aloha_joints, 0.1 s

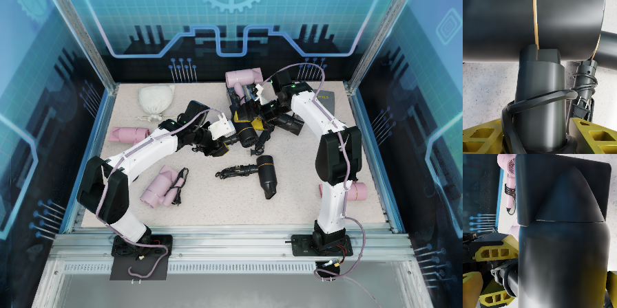R joints 17 116 101 -56 -52 11, 386 -45 190, -4 81 -58, 26 -55 -79, 92. L joints -32 93 70 -30 22 29, 322 30 159, 27 -60 -75, -93 -37 -4, 43. Camera -172 -1 943, 50 0 -87, 0 -100 0
[-0.559, 1.620, 1.213, -0.519, 0.384, 0.512, 0.46, 0.300, 2.023, 1.770, -0.977, -0.902, 0.186, 0.99]

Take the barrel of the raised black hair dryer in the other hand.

[-0.558, 1.620, 1.213, -0.519, 0.384, 0.512, 0.00, 0.318, 2.054, 1.730, -0.923, -0.909, 0.211, 1.00]
